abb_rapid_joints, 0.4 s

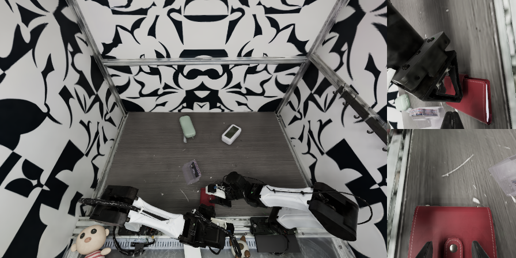R joints 53 73 19 8 -22 -23, 119 -28 53, 6 74 -67, 100 -7 1, 38. L joints -100 86 45 -23 -46 19, 56 -18 101, 64 -42 -65, -66 13 -74, 0. Camera -122 64 896, 62 0 -78, 0 -100 0
T_ROB_R: MoveAbsJ [53.3,73.2,19.2,7.7,-22.4,-22.8], vmax, fine, tool0;
T_ROB_R: g_MoveTo 37.8;
T_ROB_L: MoveAbsJ [-99.6,86.1,45.2,-22.5,-46.1,18.9], vmax, fine, tool0;
T_ROB_L: g_MoveTo 0.0;

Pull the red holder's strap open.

T_ROB_R: MoveAbsJ [53.4,73.5,18.3,8.0,-21.6,-22.0], vmax, fine, tool0;
T_ROB_R: g_MoveTo 38.1;
T_ROB_L: MoveAbsJ [-99.6,86.0,45.2,-22.5,-46.1,18.9], vmax, fine, tool0;
